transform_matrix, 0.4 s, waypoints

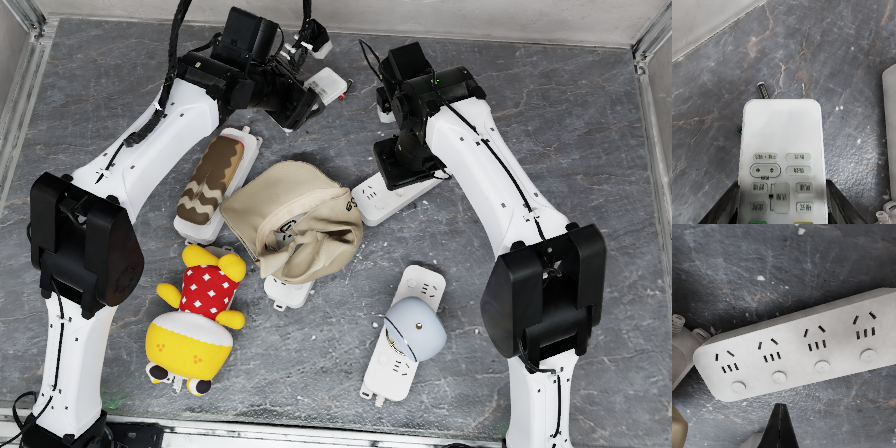R 423 -130 88, 8 3 -100, 38 -92 0, 0. L 546 34 100, 41 -48 -77, -70 -71 7, 54. Camera 60 -44 841, 34 2 -94, 6 -100 0
right matrix: 0.920 0.384 0.078 0.423 0.383 -0.923 0.033 -0.130 0.085 0.000 -0.996 0.088; gripper: 0.000
left matrix: 0.578 -0.703 0.415 0.546 -0.514 -0.708 -0.484 0.034 0.634 0.066 -0.771 0.100; gripper: 0.054

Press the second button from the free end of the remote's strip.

right matrix: 0.919 0.387 0.075 0.422 0.386 -0.922 0.031 -0.130 0.081 0.000 -0.997 0.070
left matrix: 0.578 -0.703 0.414 0.546 -0.514 -0.708 -0.485 0.034 0.634 0.068 -0.770 0.100; gripper: 0.048
